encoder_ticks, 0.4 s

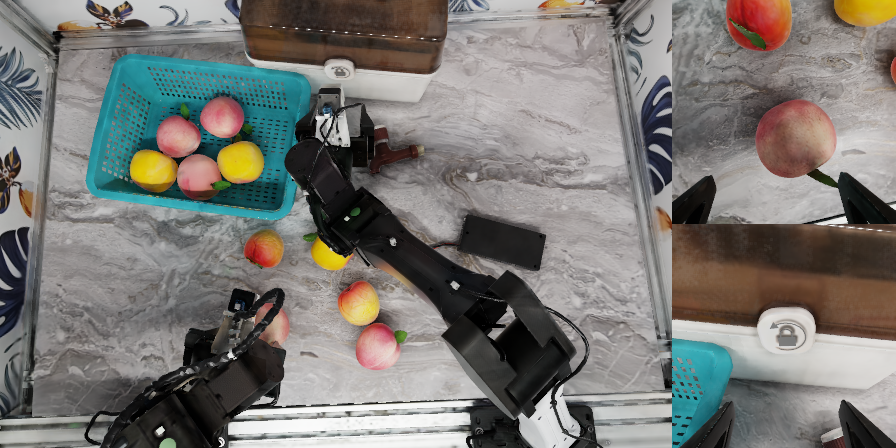R joints 41 131 90 15 44 14, 527 -6 121, 94 -11 -33, -9 -99 8, 74. L joints -54 63 42 -53 -16 -36, 164 156 103, 36 -5 -93, -27 -96 -5, 92. Camera 218 -2 787, 18 1 -98, -4 -100 -2
2516,3541,3076,2216,2550,2212,74,1432,2768,2525,1450,1869,1644,92

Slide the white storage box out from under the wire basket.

2529,3562,3135,2210,2585,2234,74,1422,2745,2491,1494,1879,1638,93
